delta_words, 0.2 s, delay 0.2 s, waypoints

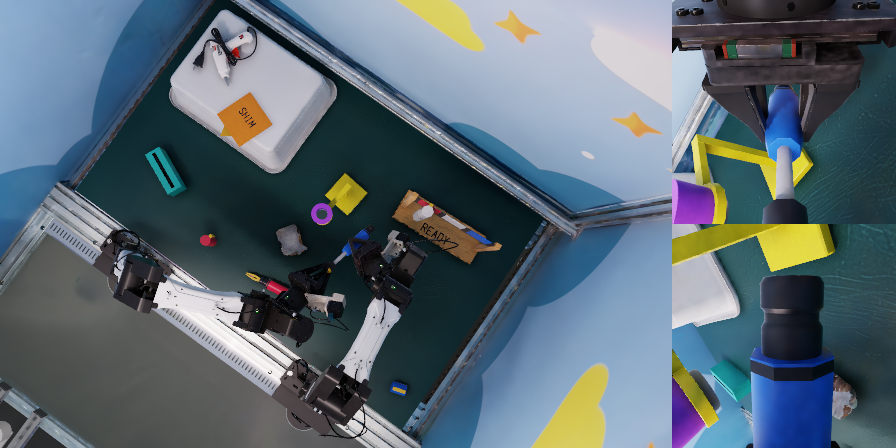R 45 1332 42, -52 65 55, 20 72 -66, 26. L -25 1295 -19, 65 42 63, 16 73 -66, 19. Camera 1471, 0 100 7, 100 0 0

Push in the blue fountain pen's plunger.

R left 3 up 4 near 2 cw 1 close 26 L right 9 down 10 away 10 tipaway 0 close 19
